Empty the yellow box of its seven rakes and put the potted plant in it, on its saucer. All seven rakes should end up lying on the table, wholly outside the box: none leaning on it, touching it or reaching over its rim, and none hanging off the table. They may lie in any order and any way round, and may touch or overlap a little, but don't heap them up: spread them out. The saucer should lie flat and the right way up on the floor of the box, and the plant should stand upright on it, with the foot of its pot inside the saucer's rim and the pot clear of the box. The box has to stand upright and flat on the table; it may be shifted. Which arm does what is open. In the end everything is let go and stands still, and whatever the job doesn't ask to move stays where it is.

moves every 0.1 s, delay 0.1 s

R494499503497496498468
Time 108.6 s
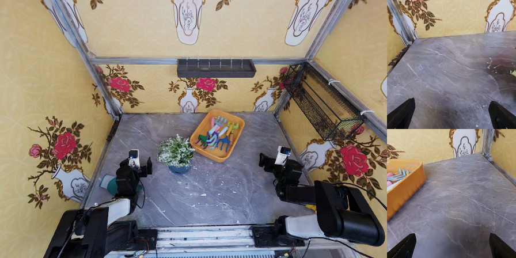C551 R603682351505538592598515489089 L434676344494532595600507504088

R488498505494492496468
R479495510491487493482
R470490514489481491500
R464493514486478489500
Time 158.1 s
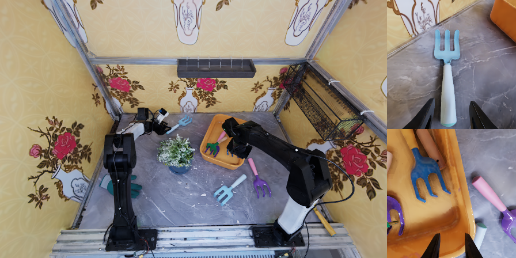C551 R561676350522596518581493441029 L463686406565558549566489426040

R500501560507482503500
R499501555507483504500
R496500545507485504500
R495498540507487505500
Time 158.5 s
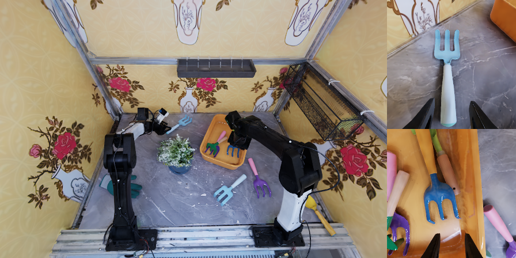C551 R564679363520595523588493452029 L463686406565558549566489426040

R494497537507489505500
R494496537506490505500
R495496534506491505500
R495496530506492505500
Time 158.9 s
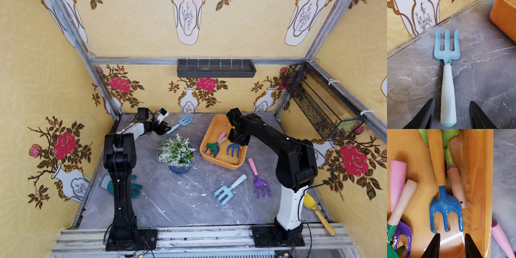C551 R564679370518595525591494460029 L463686406565558549566489426040

R495496526506493505500
R495496526506494505500
R494495527506494505500
R495495528506495505500
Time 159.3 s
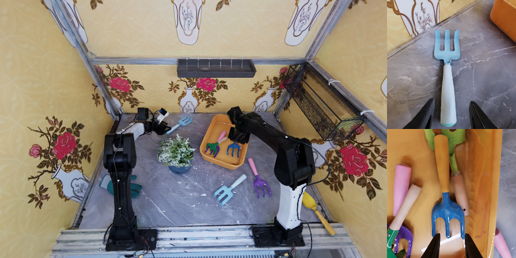C551 R564680373516595526593494464029 L463686406565558549566489426040

R495495525506496505500
R495495521506496505500
R495495518505497504500
R495495517505497504500
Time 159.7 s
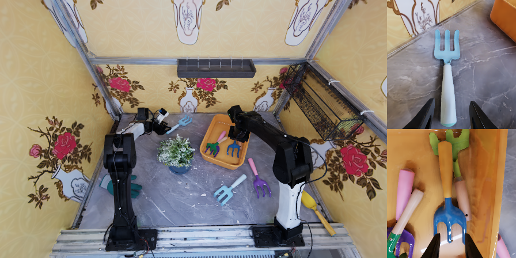C551 R564680375515595527594495465029 L463686406565558549566489426040

R495495517505497504500
R495495516505497504500
R496496515505498504500
R497497511504499503500
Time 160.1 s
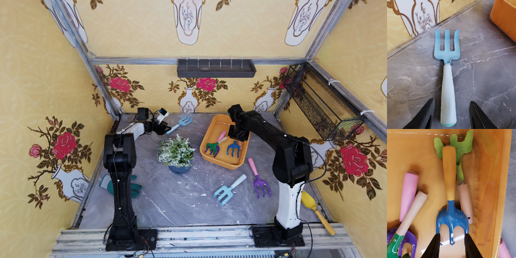C551 R564679378513595530594498467029 L463686406565558549566489426040

R498498506502499502500
R498499503
hold
hold
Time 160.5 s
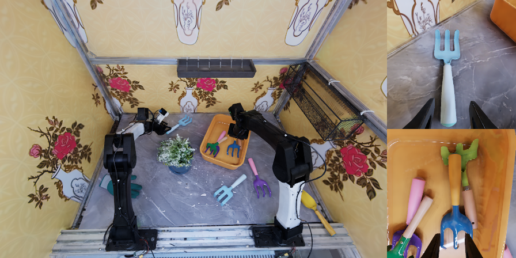C551 R563679379511594532595500468029 L463686406565558549566489426040

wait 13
R503512502
R506523505
R508536510500499500500
R509546512
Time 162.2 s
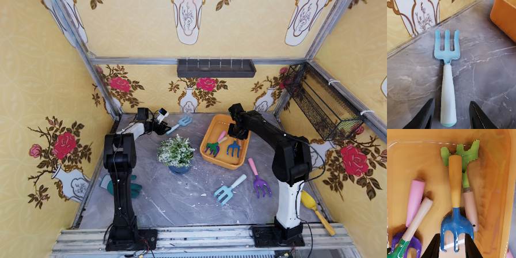C551 R564682381511594532594500467029 L463686406565558549566489426040

R506545513
R502538514
R500527513503498501500
R499521511503498501500
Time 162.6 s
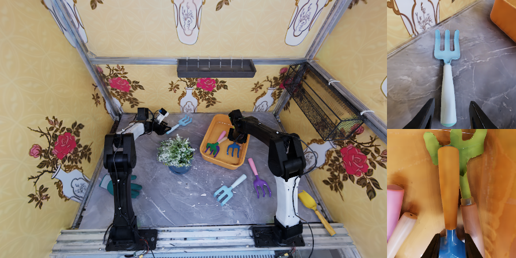C551 R566695384512595530594498467029 L463686406565558549566489426040

R500514507502498501500
R500510503
R500507501
R500505500
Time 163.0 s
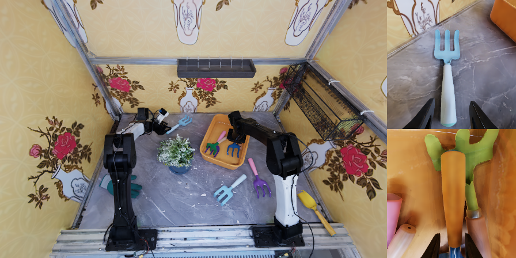C551 R566697386511594532595499468029 L463686406565558549566489426040

R500505499
R500506499
R500506498500499500478
R500504498499499500478
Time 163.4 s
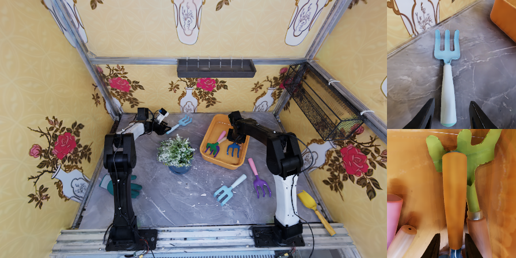C551 R566698386511594532595500469017 L463686406565558549566489426040

R500502499500500500490
R500502499500500500491
R500491499500500500491
R500480499500500500491
R500462498
R500445498
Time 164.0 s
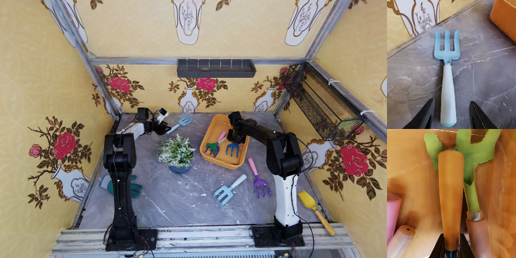C551 R566698385511594531595499469017 L463686406565558549566489426040

R500431500
R500423501
R501436499
R502452496
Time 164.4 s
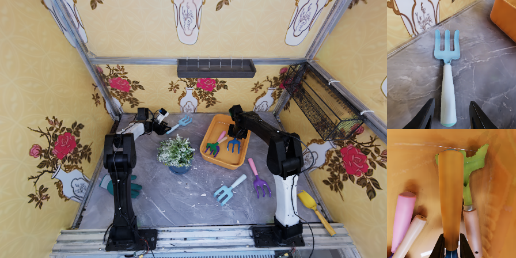C551 R566685387511595531595499469017 L463686406565558549566489426040

R502468493
R502475495
R501474498
R501474501504500501490
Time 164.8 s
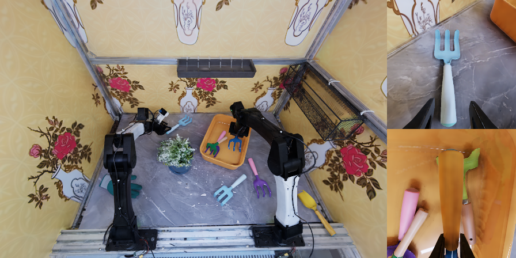C551 R566683385511595528595498469017 L463686406565558549566489426040

R500477503505500501490
R500486504504500501490
R500497502
R500505501
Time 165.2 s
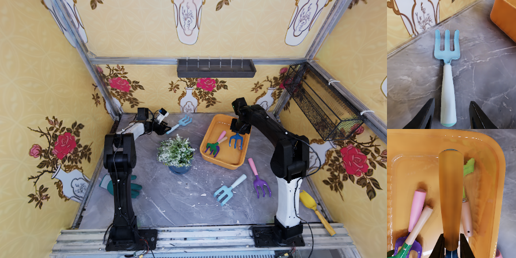C551 R566675385510594533595500469017 L463686406565558549566489426040

R500507501
R500506501
R500506501
R500506501
R500506501
R500506501
R500506501
R500506500
R500506500
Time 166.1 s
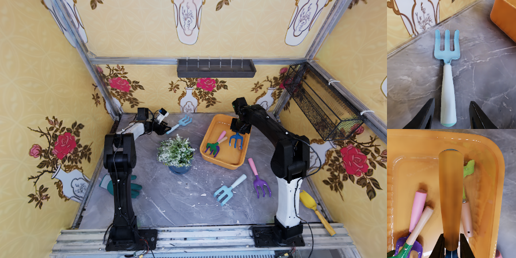C551 R566675386510594533595501469017 L463686406565558549566489426040

R500506499
R500505499
R500503499
hold
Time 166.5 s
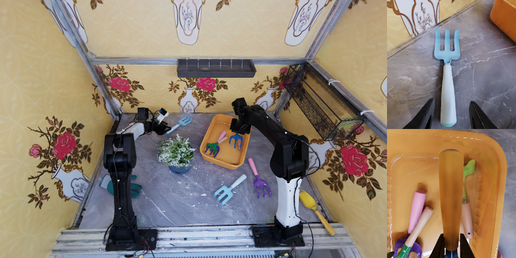C551 R566676386510594533595500469017 L463686406565558549566489426040

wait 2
R507492495499501499490
R514484491498502498490
R526481483497503497490
R535477478498503496490
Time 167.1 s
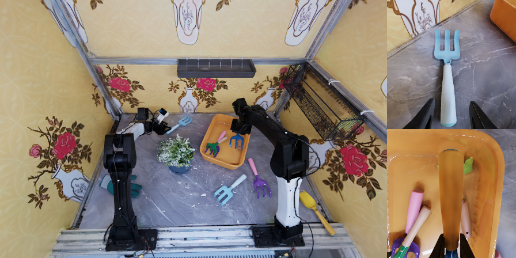C551 R569677384512595529595498468017 L463686406565558549566489426040

R538473476499503496490
R540474473500502496490
R539478474501502496490
R538485474501501495490
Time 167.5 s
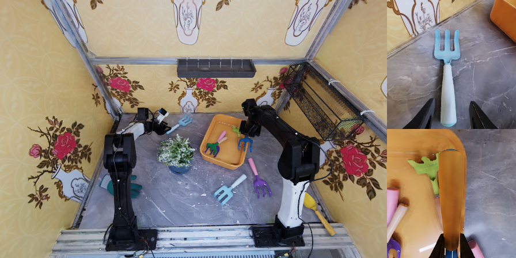C551 R582674377515596525593494464017 L463686406565558549566489426041

R537493478501501495490
R536498481502501495490
R535500483503501496490
R535503484503502496490
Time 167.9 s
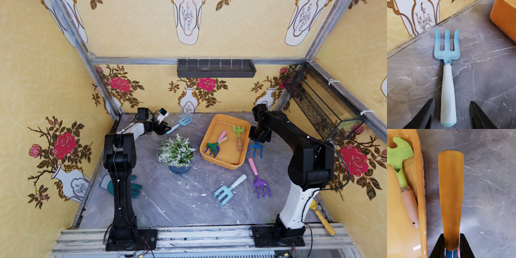C551 R593679368520596519592489462017 L463686406565558549566489426041

R534504487504501495490
R532505488505501495490
R530509489505501495490
R529511490505501495490
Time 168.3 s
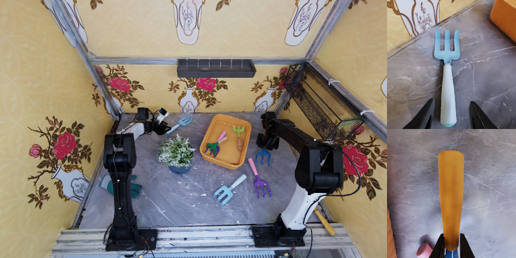C551 R604686361523596516590485460017 L463686406565558549566489426041

R527510493505501495490
R521514497505501495490
R515516502506501495490
R509516505506500496490
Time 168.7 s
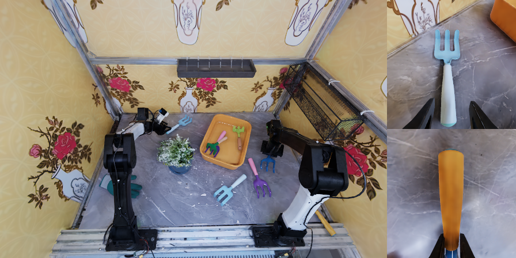C551 R611695357526595515589482458017 L463686406565558549566489426041

R506516506505500497490
R504511506504500498490
R503506505
R503500503
